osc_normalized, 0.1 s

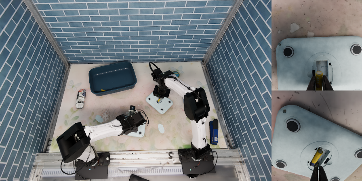R 376 -137 54, 0 0 -100, -38 -92 0, 0. L 196 73 50, 41 -8 -91, -23 -97 -2, 9. Camera -112 43 980, 51 -1 -86, -4 -100 -1

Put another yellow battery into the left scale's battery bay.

[0.000, 0.000, 0.000, 0.000, 0.000, 0.000, 1.00, 0.002, -0.001, -0.017, 0.000, 0.000, 0.000, 0.96]
